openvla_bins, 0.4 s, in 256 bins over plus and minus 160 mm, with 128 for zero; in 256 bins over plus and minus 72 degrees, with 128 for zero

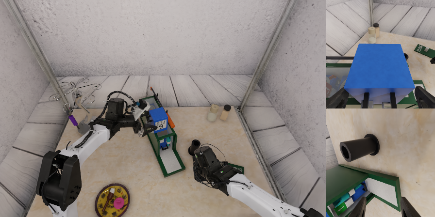R 154 259 806, -15 10 98, 7 99 -9, 49. L -58 57 828, 87 0 50, 38 65 -66, 94. Camera 863, 2 -69 -72

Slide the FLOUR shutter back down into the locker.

209 125 126 90 140 140 136 66 140 94 127 131 130 255
